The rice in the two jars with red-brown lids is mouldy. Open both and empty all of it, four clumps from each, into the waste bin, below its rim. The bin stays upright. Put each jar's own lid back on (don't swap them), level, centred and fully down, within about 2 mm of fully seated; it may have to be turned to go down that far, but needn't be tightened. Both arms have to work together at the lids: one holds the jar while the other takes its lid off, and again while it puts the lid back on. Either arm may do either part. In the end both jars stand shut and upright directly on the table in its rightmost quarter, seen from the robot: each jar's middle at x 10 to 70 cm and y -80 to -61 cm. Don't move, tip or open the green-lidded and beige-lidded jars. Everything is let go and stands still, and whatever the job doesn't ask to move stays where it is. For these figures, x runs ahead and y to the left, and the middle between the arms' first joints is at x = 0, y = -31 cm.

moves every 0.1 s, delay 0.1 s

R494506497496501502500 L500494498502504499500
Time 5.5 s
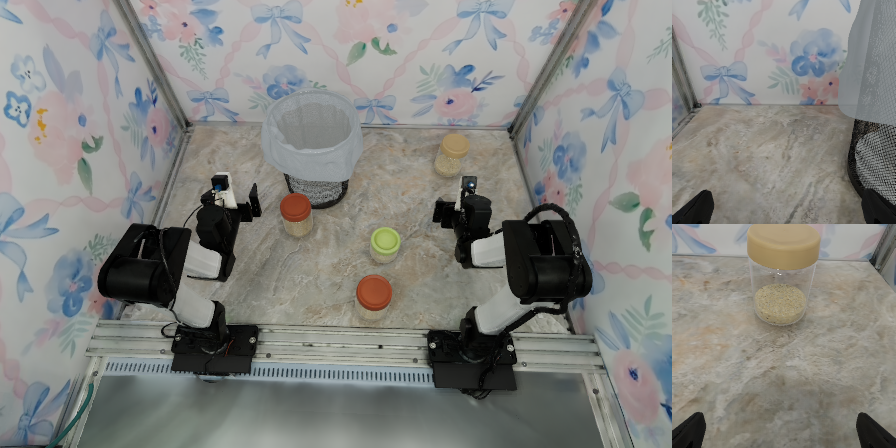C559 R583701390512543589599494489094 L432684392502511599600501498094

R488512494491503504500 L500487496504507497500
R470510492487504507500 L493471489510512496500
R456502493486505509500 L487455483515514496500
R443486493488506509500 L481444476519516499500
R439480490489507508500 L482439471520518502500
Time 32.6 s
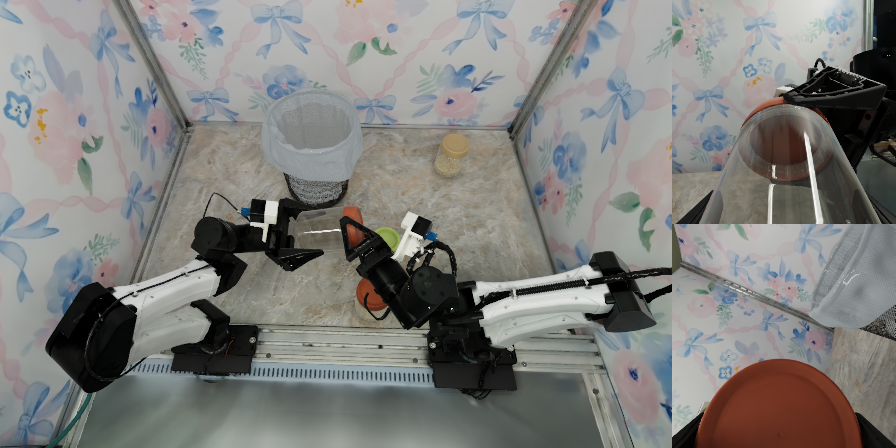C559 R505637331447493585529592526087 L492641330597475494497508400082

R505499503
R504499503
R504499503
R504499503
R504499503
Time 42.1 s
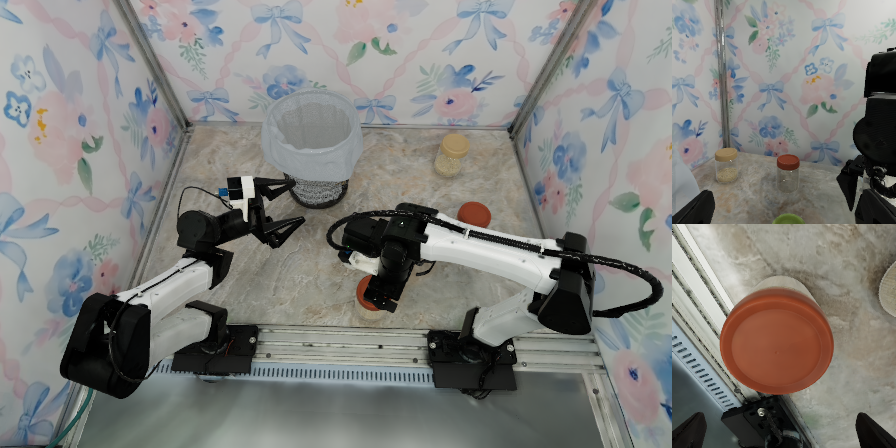C559 R527683318501600499545501589093 L480641349594475524525500403093

hold
R496505501501500502500
R492509502502500503500
R492519501502500503500
R494530500
R496533500
R494531502500500500500
R488523505
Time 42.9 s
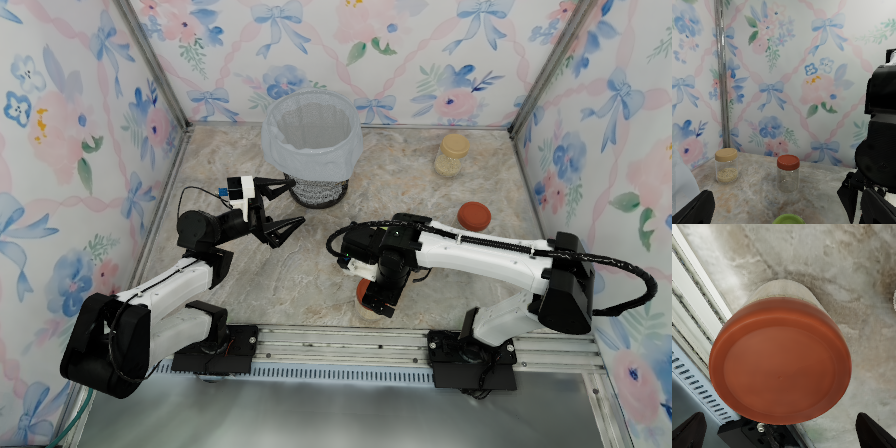C559 R526690317501600499545501589093 L480641349594475524525500403093

R485518507500500500500
R486513506
R489508505
R491503505
R493500504
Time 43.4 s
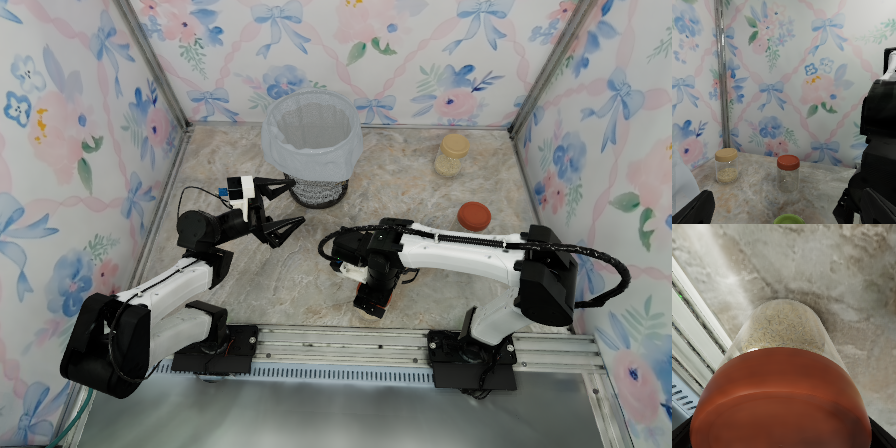C559 R522696319502600498545501589093 L480641349594475524525500403093

R495500503
R497500502
R497501502
R497500502
R498500502
R499500501
R499500501
hold
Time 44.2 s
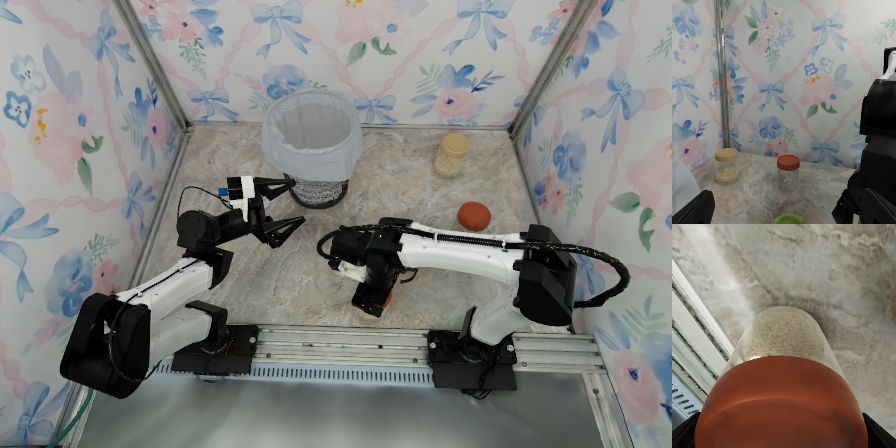C559 R521696319501600499545501589093 L480641349594475524525500403093

hold
hold
R500500500500500499460
R500500500500500499460
R500500500500500499460
R501500500500500500460
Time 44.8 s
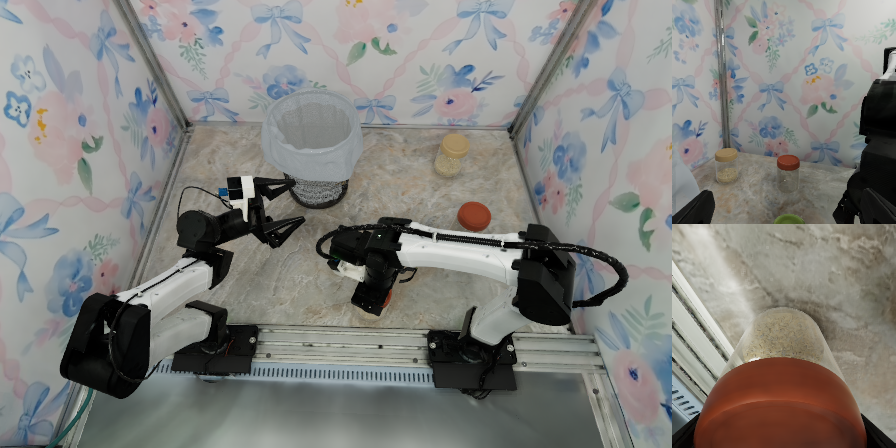C559 R521696319501600499545501589088 L480641349594475524525500403093

R501500500500500500460
R501496500500501500490
R501492498499502500490
R495481500499509507490
R491472502498516514490
R486464504496525523490
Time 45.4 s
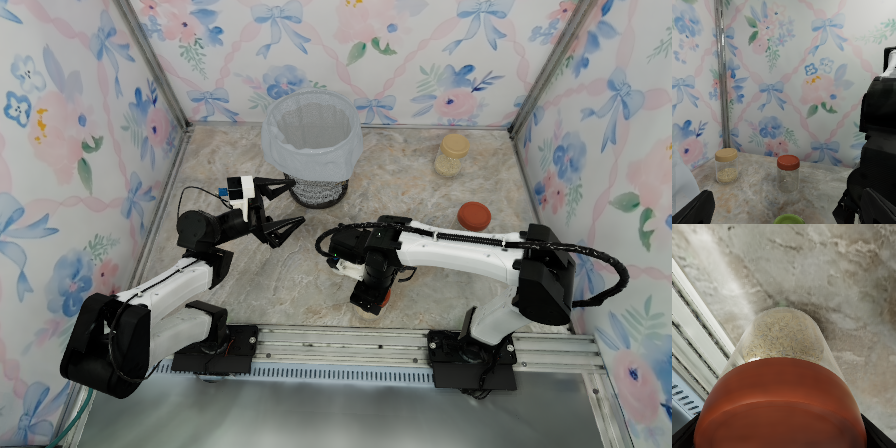C559 R520694320499600498548502588088 L480641349594475524525500403093

R483457507494532531490
R480454508491536537490 L504497492500504500500
R477456507488537539490 L508494484500507499500
R478459506484535540490 L515488469502513498500
R476459506482533541490 L522486457502519498500
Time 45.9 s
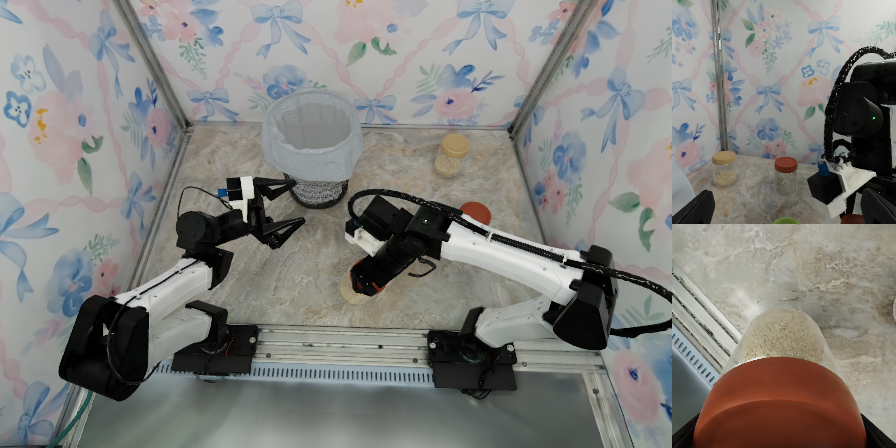C559 R516680323463593500573529562088 L481640346594473521522501402093

R474454508480530544490 L526494457501520499500
R473447509479527547490 L528504463499519501500
R473439509477522549490 L524514477496514503500
R475432509477518551490 L519519489495509505500
R479432505479511546490 L510516498497504504500
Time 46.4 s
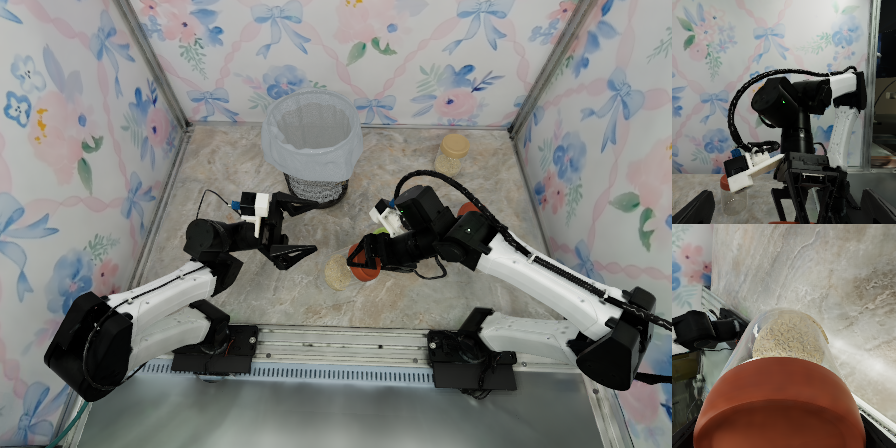C559 R512668327425566505566573518088 L490638331596472497497501400093

R483434502482506541490 L505511500498501503500
R486440499488501531490 L503509501
R488447497493499522490 L502508500
R489452496499498515490 L502507500
R490450498503498512490 L502507500
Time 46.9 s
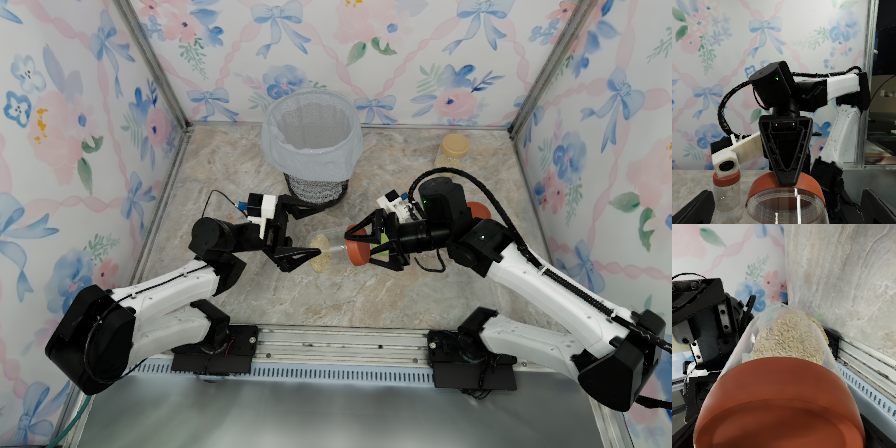C559 R507654329408539504538592491088 L492639331596473496496500400093

R489450499505498511490 L502507500
R490455498506497509490 L501506501
R492466497505497507490 L501505501
R494472498505498506490 L500504501
R496478497505498506490 L500504501
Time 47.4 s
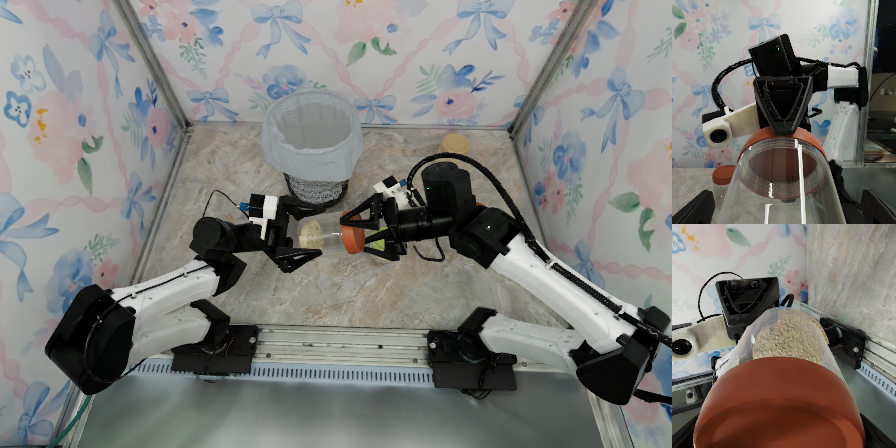C559 R504642330406533504533594492088 L492640331597474495495500400093

R497481498505499506490 L500504500
R498482498505499506490 L500503500
R498482499505499506490
R498482499505499506490
R498482499505499506490
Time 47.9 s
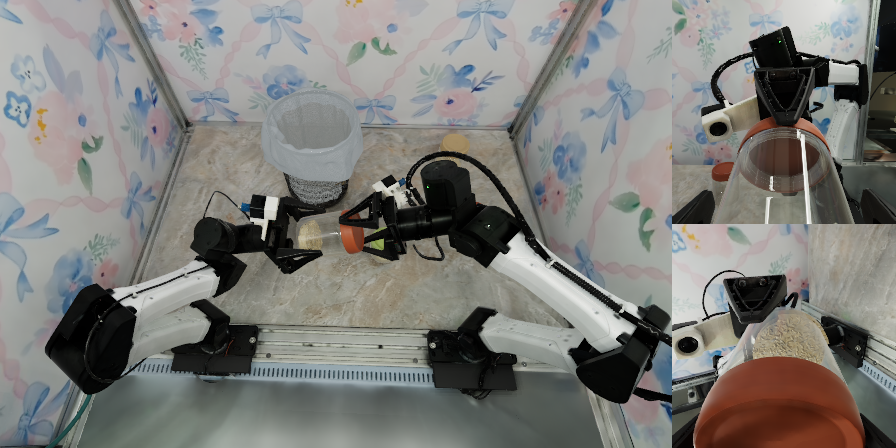C559 R504642330406533503533594492088 L492641331597475496495499400093

R498482499506499506490
R498483499505499505490
R499487499504499504490
R500491499503499503490
R501496499
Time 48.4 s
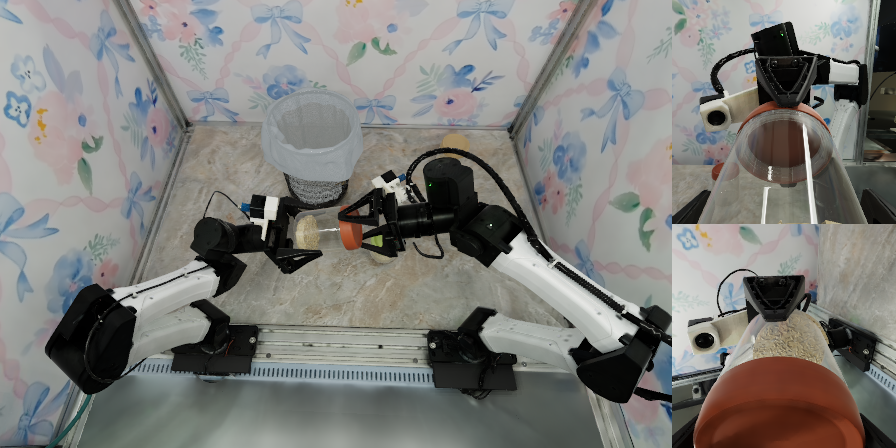C559 R503638330405530504530595495088 L492641331597475496495499400093

hold
R500502499
R500503500
R500503500
R500503500
R500503500
R500503500
R500503500
R501503500
R500503500
R500502500 L500500500500500500460
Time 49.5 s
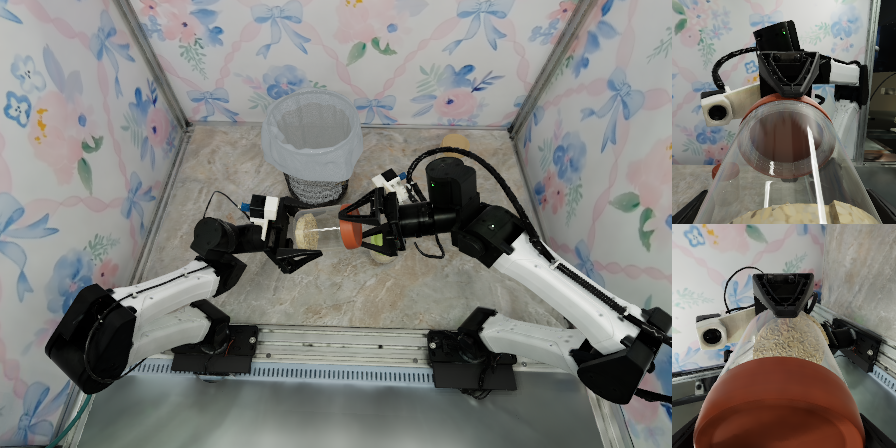C559 R503637329404528504528596497088 L492641331597475496495499400093

R500503500 L500500500500500500460
R500503501 L500500500500500500460
R500503501 L500500500500500500460
R500502500 L500499500500500500460
R501502500510498499490
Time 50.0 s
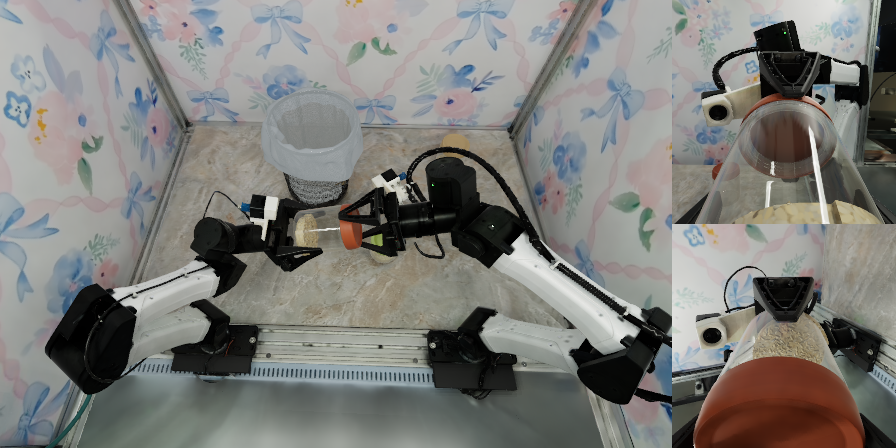C559 R503637329404528503528596497088 L492641331597475496496499400084

R501502500520495499490
R501503500537490499490
R502503501549486499490
R502503501558484500490
R502503501562482500490
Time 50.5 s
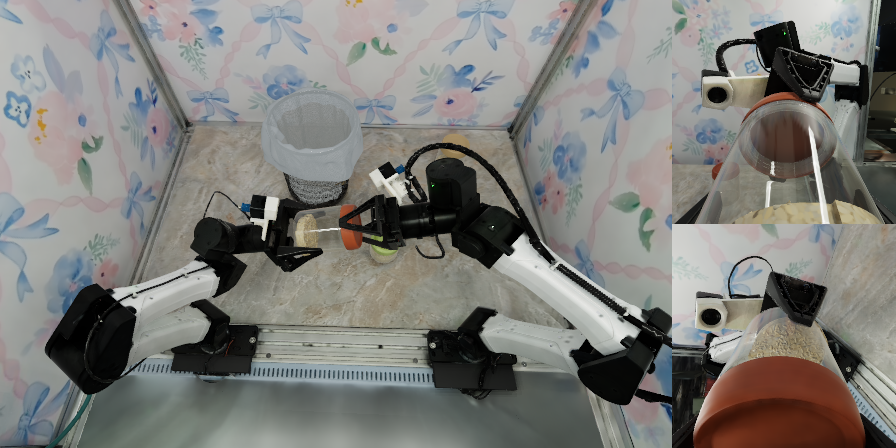C559 R504637329404528503528591531088 L492641331597475496495499400084

R501503500565481499490
R501503501566481499490
R501503501563481499490
R501503501560482499490
R504503500550484498490
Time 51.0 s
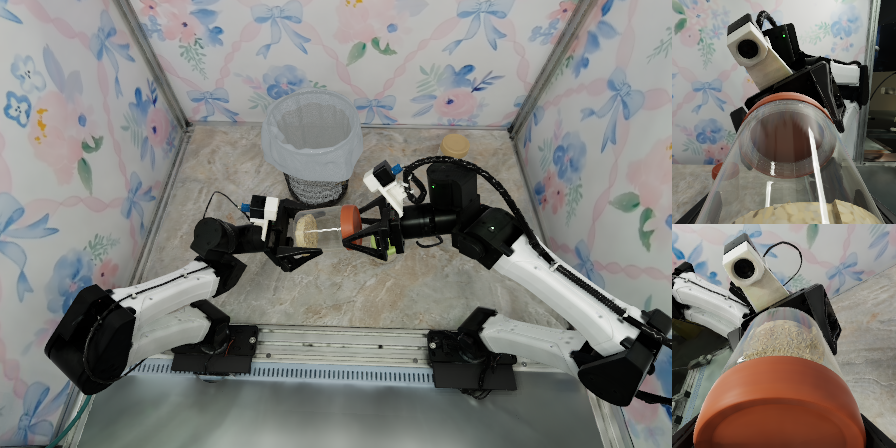C559 R504638329404528503515541590088 L492641331597475496495499400084

R506503499540486498490
R512502498526489498490
R517502496516492498490
R522499496507496498490 L500500503500499500490
R525496496502498498490 L499501505499498500490
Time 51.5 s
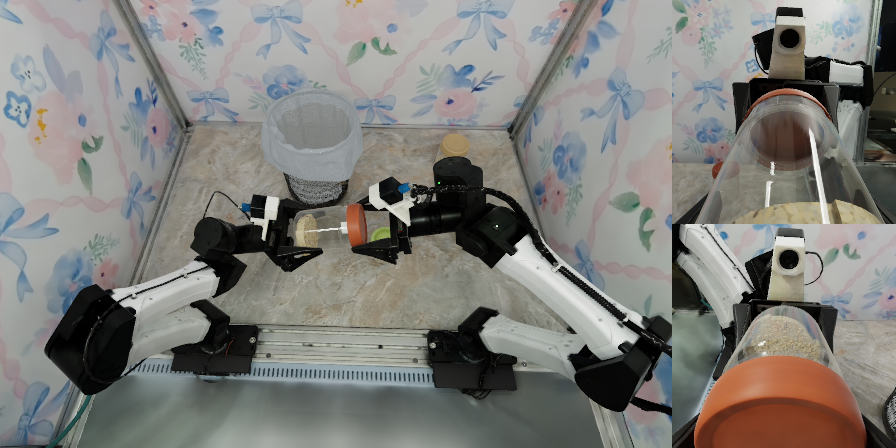C559 R508637330404527503502495600088 L492641331597475496496498400084

R521496497499499498490 L492500521496491501490
R516496497498499498490 L485498537493483501490
R508500495496498497490 L475489556491473499490
R505503495494499497490 L469478564492468498490
R503504496494499497490 L469468568490467497490
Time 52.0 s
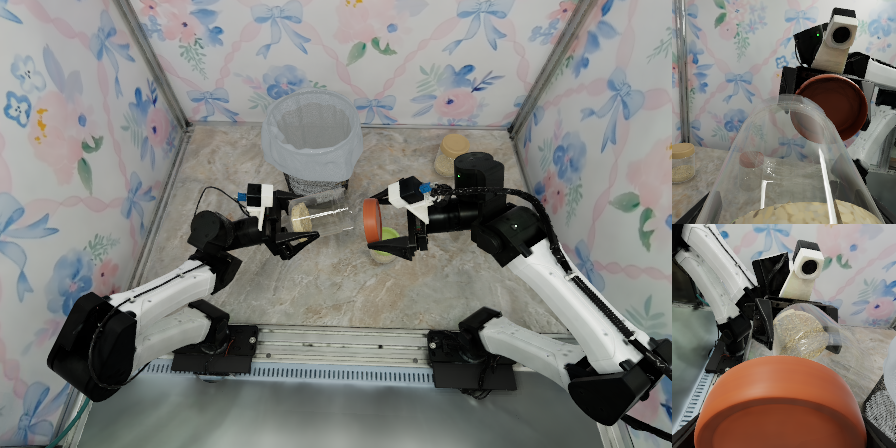C559 R513634330404526504502490599088 L487641345596478519517490402084

R502504497493500497490 L472464569488467497490
R502504498493500497490 L480466568484470498490
R502504498493500497490 L485470568480472500490
R502504498494500498490 L490480566475474503490
R501505499495501498490 L492489562472476506490
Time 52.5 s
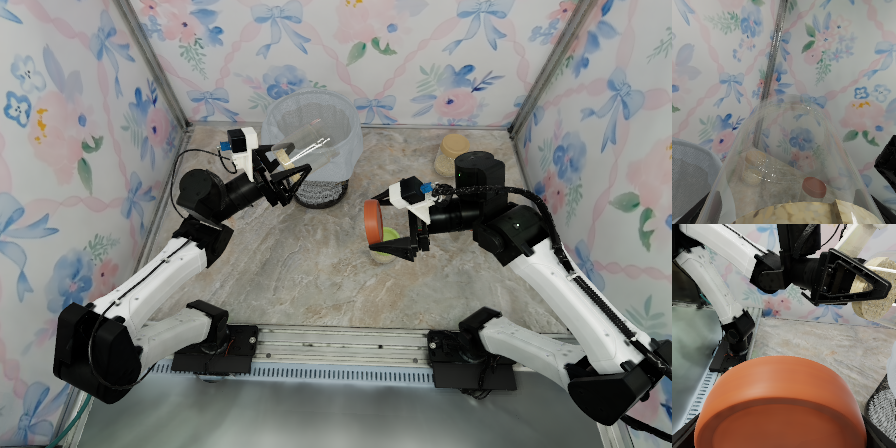C559 R514634330404527503501492600088 L481624370582483555550474418084

R500504500496501499490 L492500553471479509490
R500503500497501499490 L493509545470481511490
L492518537469483514490
L491521531468484515490
L489522526469485516490
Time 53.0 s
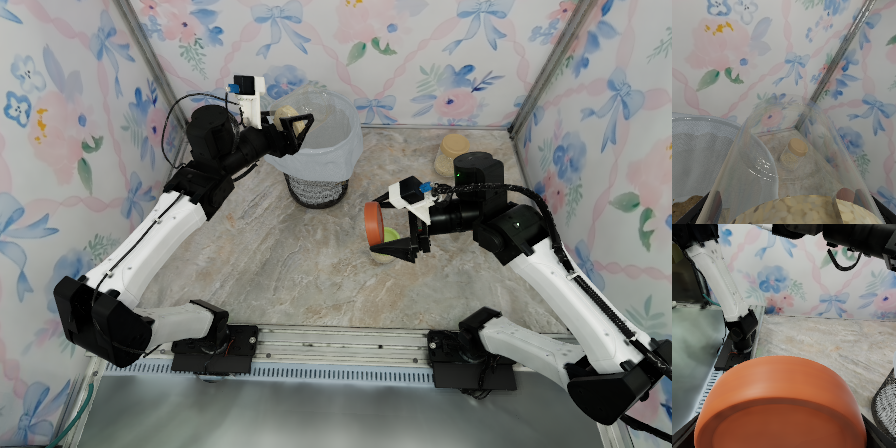C559 R514635329404529502501495600088 L480621388567511573570460441084

L488523521470486517490
L487525517470487518490
L487527513470488519490
L489524511474489519490
L490521510477490518490
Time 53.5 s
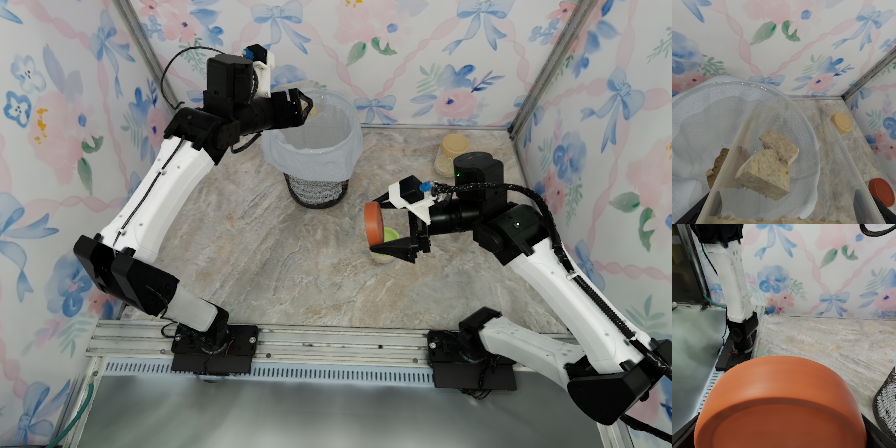C559 R514635329404529503502496600088 L476624400546552572588463471084

L494516508483493514490
L497511507489495510490
L498510501493497506490
L499509499496499504490
L500507499497500502490
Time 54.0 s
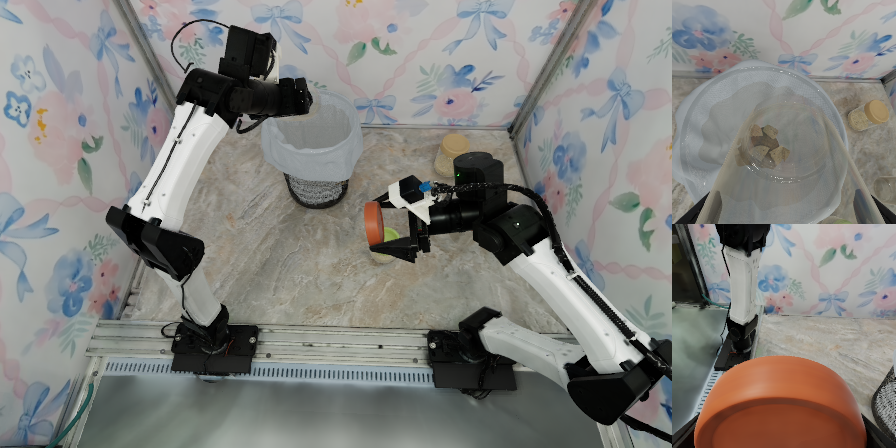C559 R514635330404529503502496600088 L475627402534566568594471481084

L502505501
L503503502
L503502503
L503502503
L502501501
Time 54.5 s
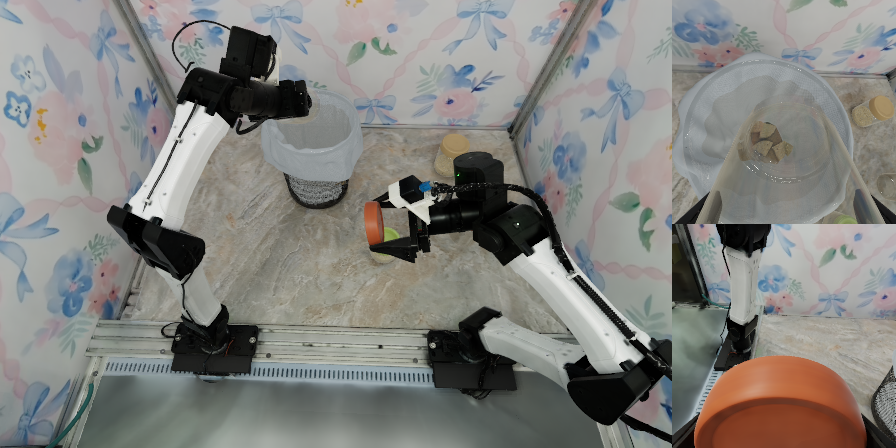C559 R514635330404529503502496600088 L475628402533567566594472482084

L502500501
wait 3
L504492501504502496490
L508485501508504492490
L512479493513509486490
L513474482517513481490
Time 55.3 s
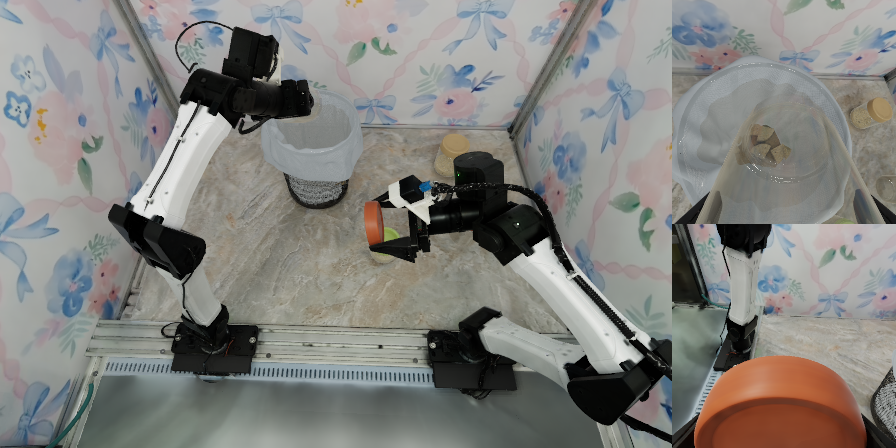C559 R514635330404529503502496600088 L476628403535565567593470480084

L514468469521518478490
L515462464525520475490
L516468461527522475490
L518476459528524477490
L517484456528525479490
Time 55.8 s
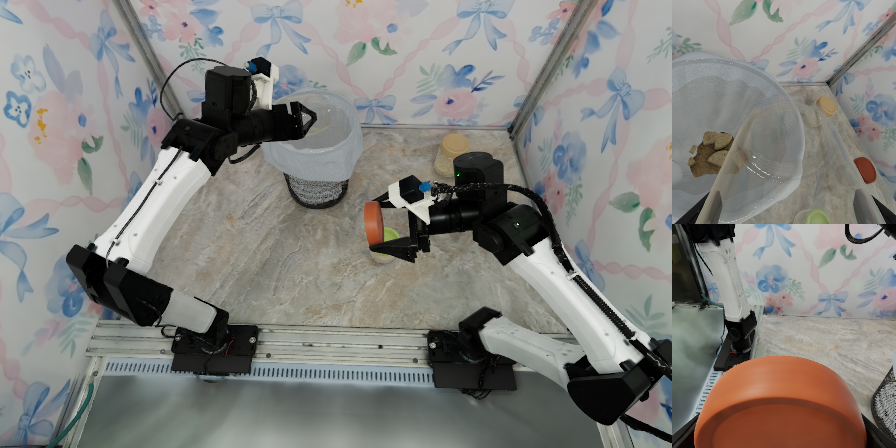C559 R514635330404529503502496600088 L480628388563540566576454454084

L515487454530526480490
L510488450533525482490
L506488447535525483490
L504488443537524485490
L502489440538523487490
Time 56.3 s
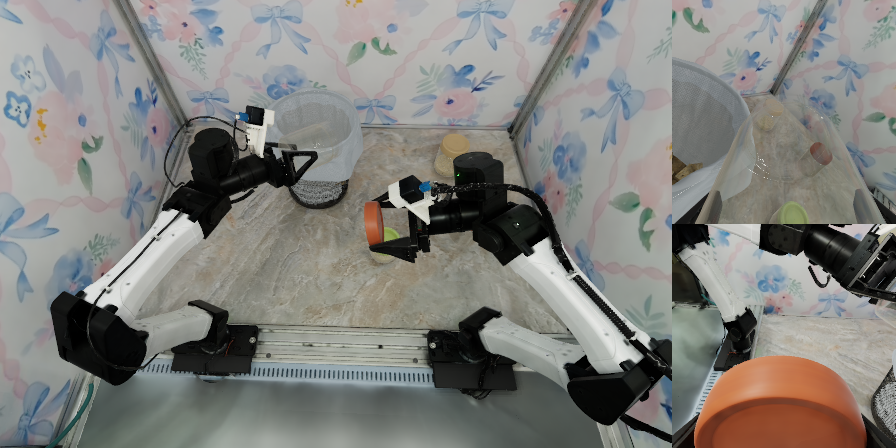C559 R514635330404529503502496600088 L483634373583512554554455428084

L505491436538523489490
L507493434538523490490
L512496434535524491490
L516500433532525492490
L518500437526524493490
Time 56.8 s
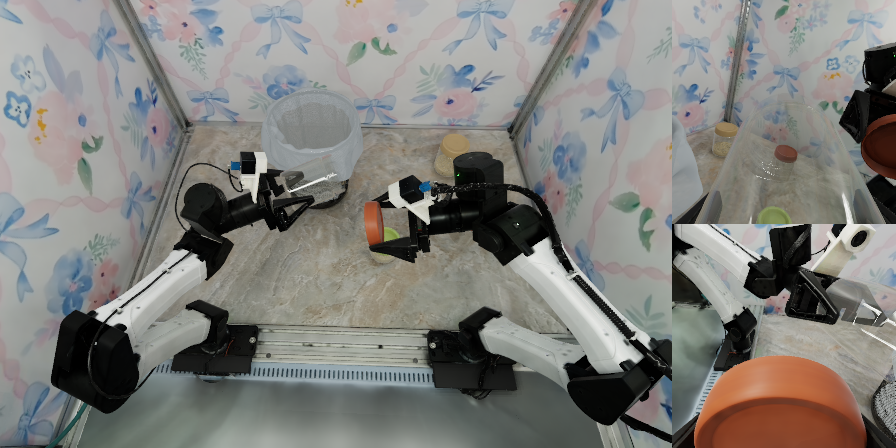C559 R514635330404529503502496600088 L485639353594485530527478406084

L516501443521522494490
L512502455516518495490
L510503462512515496490
L506504473508510497490
L503505479505507498490
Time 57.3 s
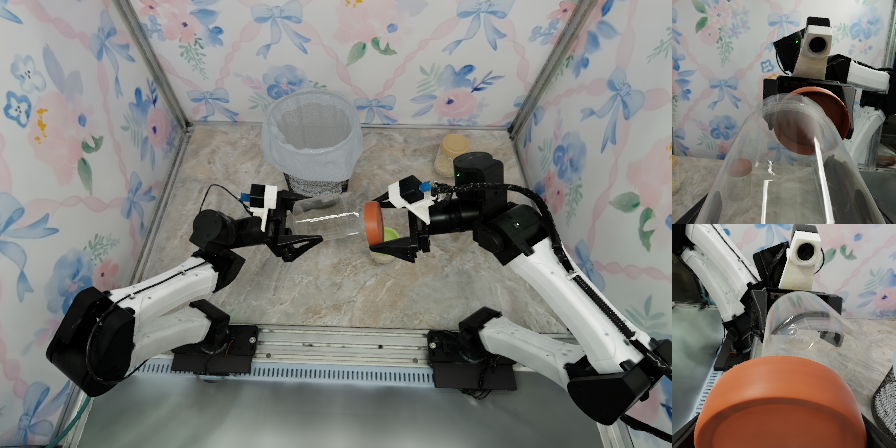C559 R514635330404529503502496600088 L492640334597475500499497400084

L500505486503504499490
L499507491502503500490
L498507494
L498508495
L498507495
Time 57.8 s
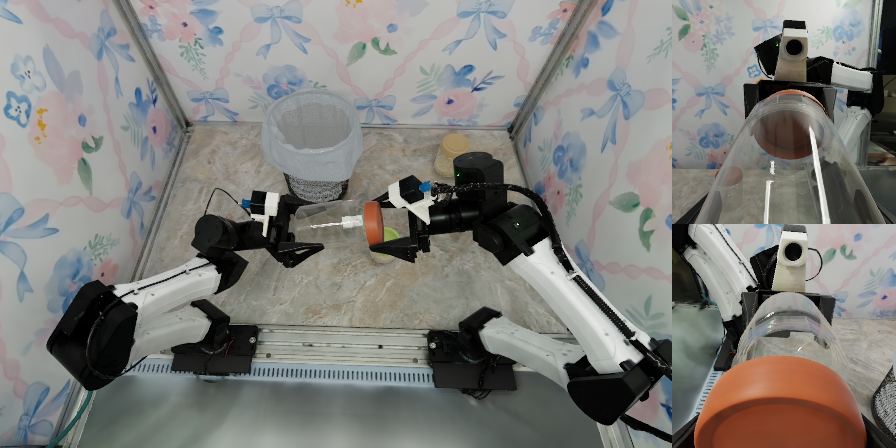C559 R514635330404529503502496600088 L493639332596474496496500400084

L498507495
L498506496
L498503497
L498500498
L499499499
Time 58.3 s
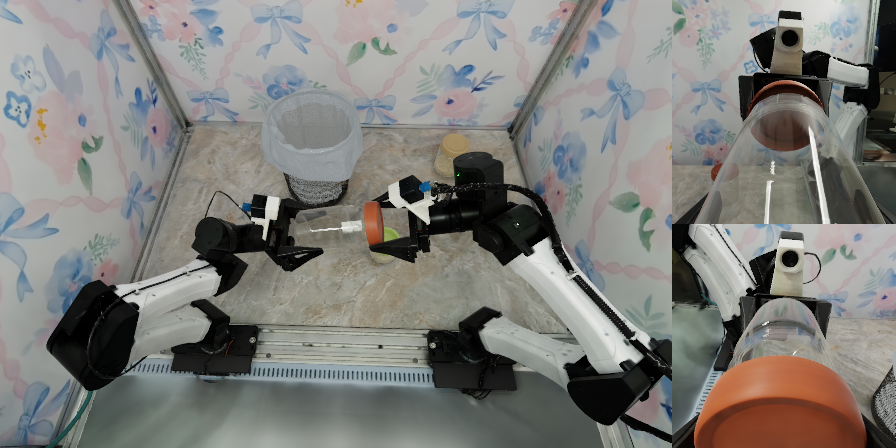C559 R514635330404529503502496600088 L492641331597475495495499400084

hold
hold
hold
hold
R497496502502500504490
R495492503504500507490
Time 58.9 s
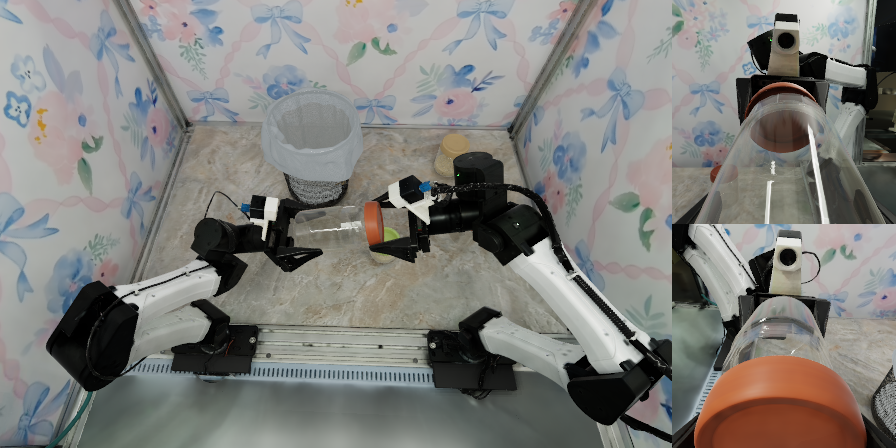C559 R514635330404529503502495600088 L492641330596474495494500400084

R492494501503500511490
R490496498503500513490
R489502495500500512490
R488504495499500509490
R489498499499501506490
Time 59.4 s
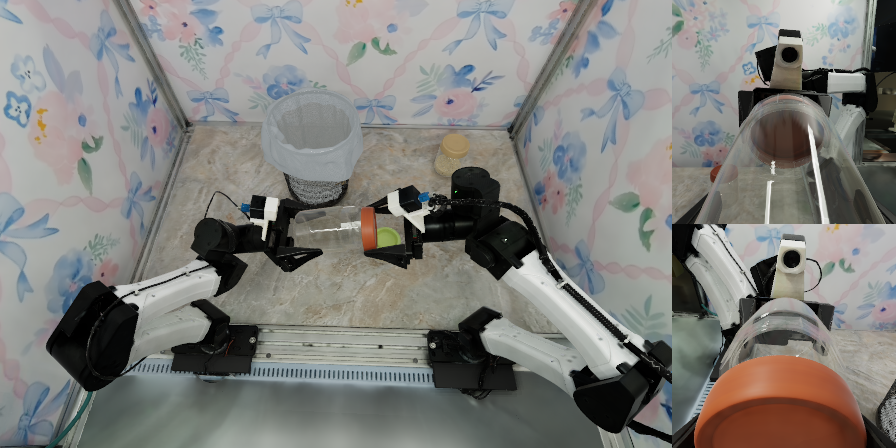C559 R511639329402520503502495600088 L492641330596474495494500400084

R489494502499501504490
R490490502
R490492501498501500490
R492498499496500494490
R494502497494500490490
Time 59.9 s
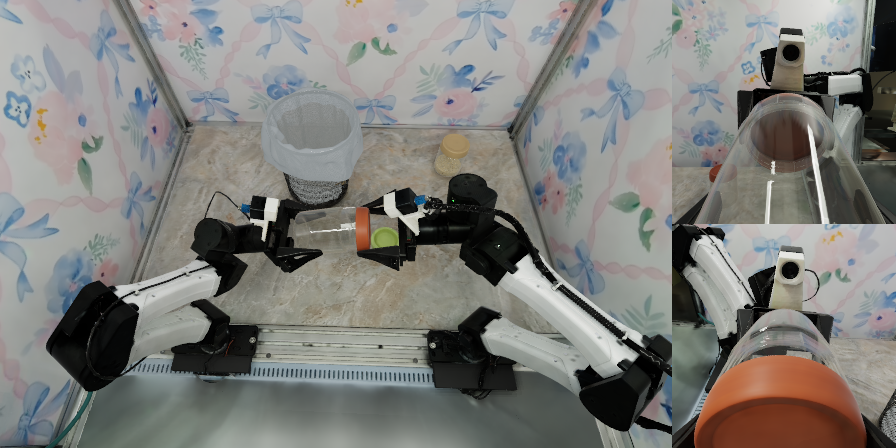C559 R509638329401516505504494600088 L492641330597475494494500400084

R494502498492500487490 L500499502
R495503500492502485490 L500499502
R492502501490503488490 L500498502
R490500502489504492490 L500498501
R490501500486505496490
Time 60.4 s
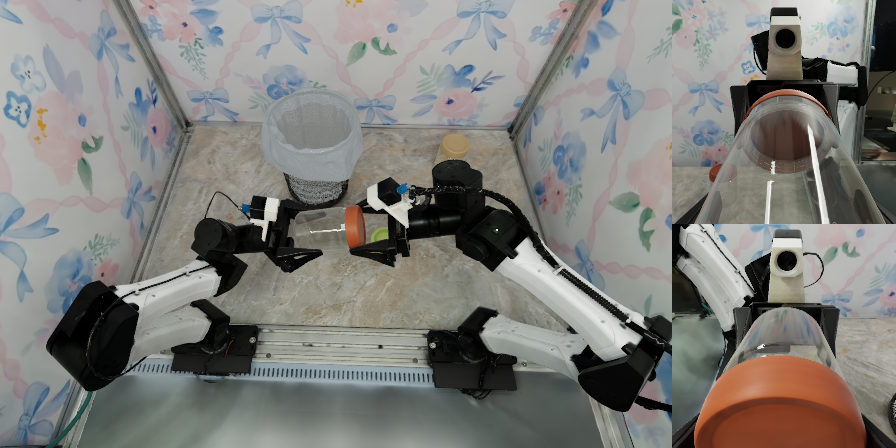C559 R505637329404528503504503600088 L492641330597475494494500400084

R489501499482506498490
R492500498479506500490
R492500496476505501490 L500498500
R494500497474506501490
R495501497472506501490
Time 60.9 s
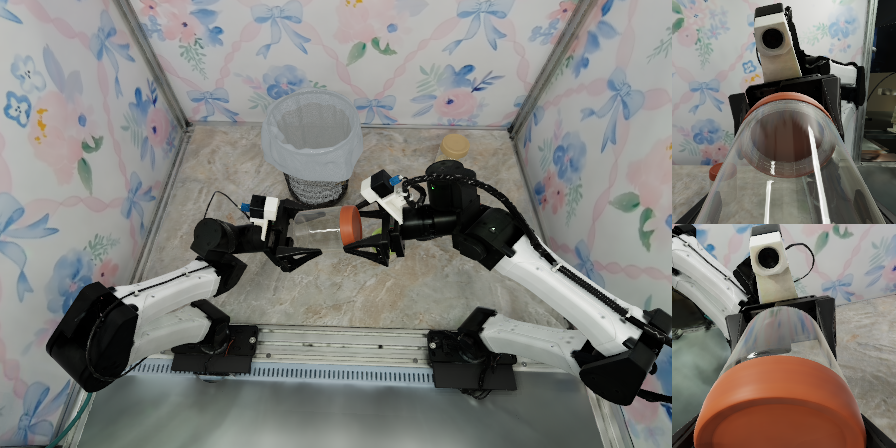C559 R504638329405530505513524596088 L492641330597475495494499400084

R496501497470506501490
R497501497469507502490
R499501497465508502490
R500501498462509501490
R501499498455511501490
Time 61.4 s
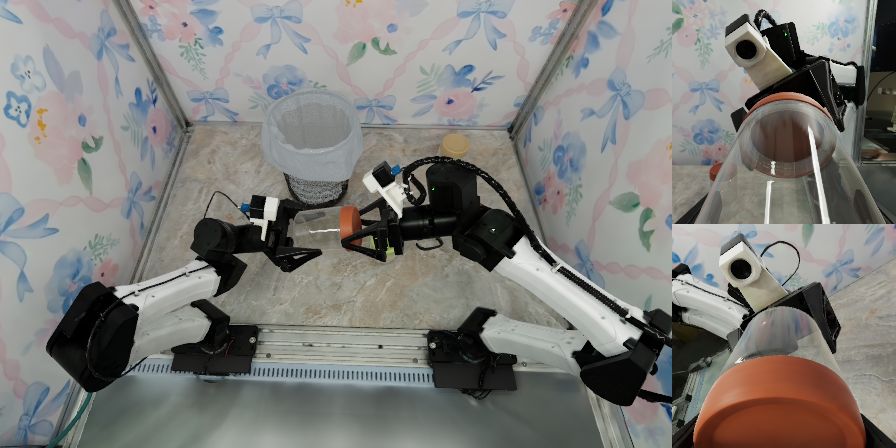C559 R504638329405529505522557580088 L492642330597475494494499400084

R501498499449513501490 L500498501
R500498498446513501490 L500498501
R500498498445513501490 L500498501
R501498498456510501490 L500498501
R503497498467507500490 L499497501
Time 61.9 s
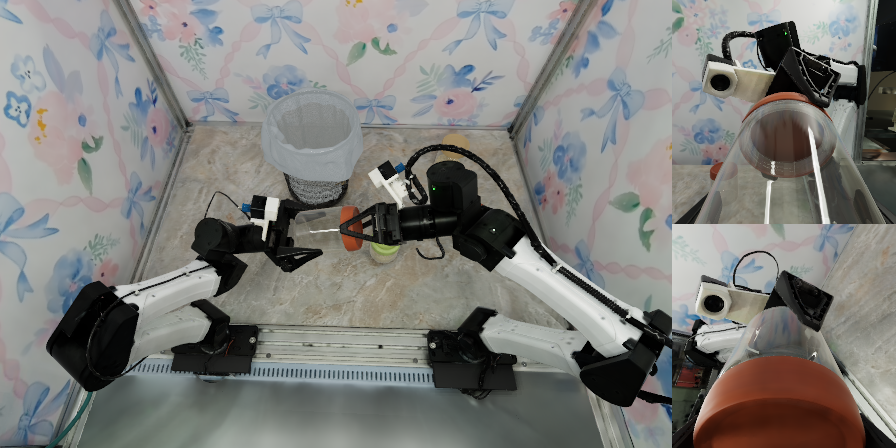C559 R504638329404529505528589537088 L492642330597475495494499400084

R503497499480504500490 L499497500
R504497499488502500490 L499498499
R503497498493501500490 L499498499
R503497498495500500490 L499498498
R503497498496500500490 L499498498
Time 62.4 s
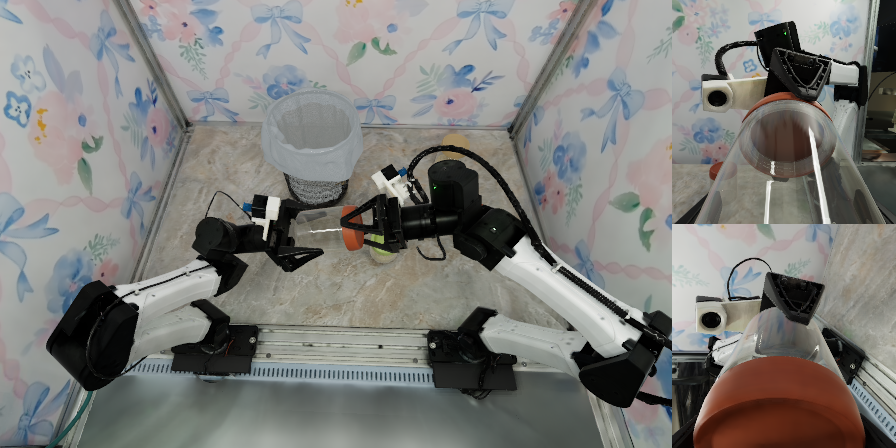C559 R504637329404528504528594518088 L493642331597475495494498400084

R503497498496500500490 L499498498
R503497498 L499498499
R502498498 L499498499
R502498498 L499498499
R502497498 L498498499
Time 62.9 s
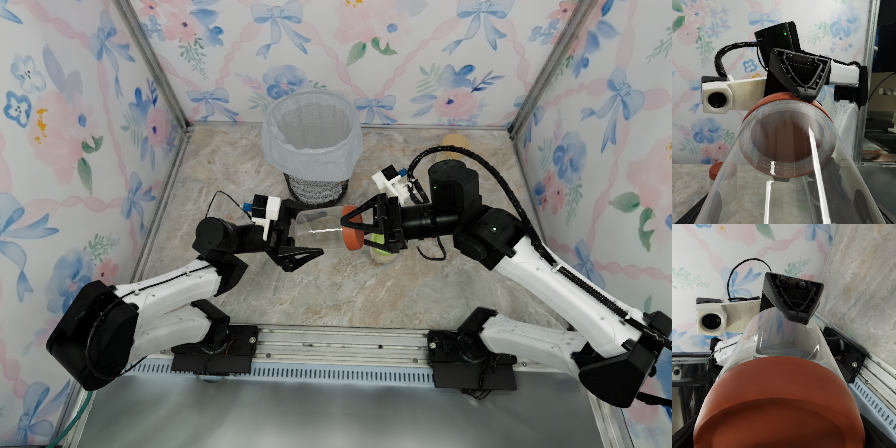C559 R504637329404528504528595516088 L493642331597475495494498400084

R502498498 L498498498
R502498498 L499498498
R502498498 L499498498
R502498498 L498498498
R502498498 L498498499
R502498498 L499498498501500500514
R502498498 L499498498501500500510
R502498498 L498498498501500500509
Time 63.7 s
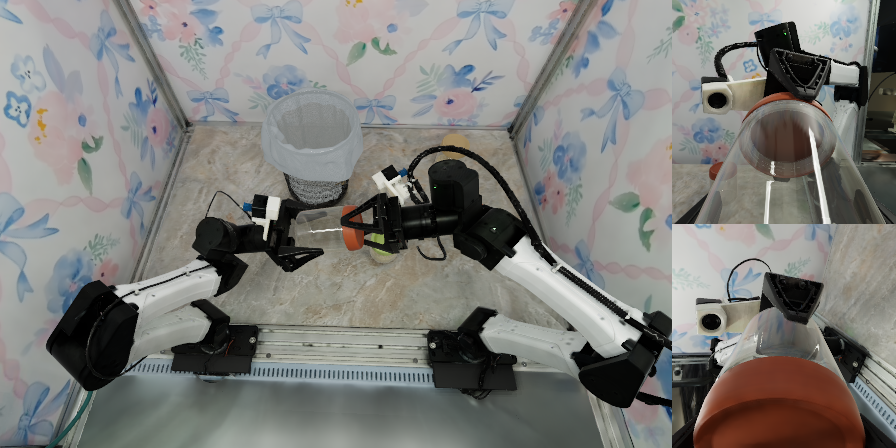C559 R505638329404529504529595514088 L493641331597475495495498400088

R500494499 L500502498
R499491500504500502490 L501506499
R499491501504500502490 L502506499
R500496501505499502490 L502506499
R501502502505499502490 L502506499
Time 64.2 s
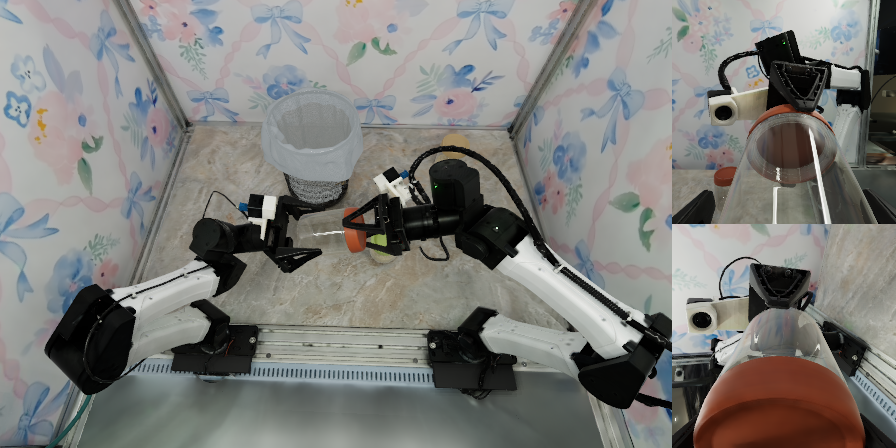C559 R505638328404529503529595512088 L492640331596473496496500400092

R507519501503500500490 L502505499
R513535501502500497490 L501504499
R525557502500504488490 L501503499
R534567504499506481490 L501502499
R548568507500511474490
